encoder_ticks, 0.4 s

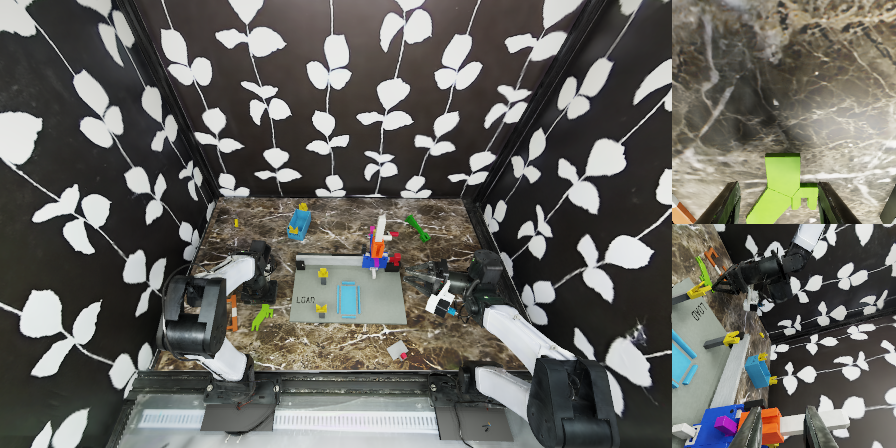R joints 0 65 25 19 -79 -91, 239 -141 227, 20 98 -6, 32 -1 95, 25. L joints -4 92 48 -48 -1 -5, 241 289 29, -1 1 -100, 3 -100 -1, 49. Camera -124 59 883, 63 0 -77, 1 -100 1
2049,2786,2337,2266,1151,1009,25,2007,3091,2597,1505,2038,1993,49

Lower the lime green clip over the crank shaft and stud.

2049,2786,2337,2266,1151,1010,25,2008,3108,2578,1547,2040,1995,50
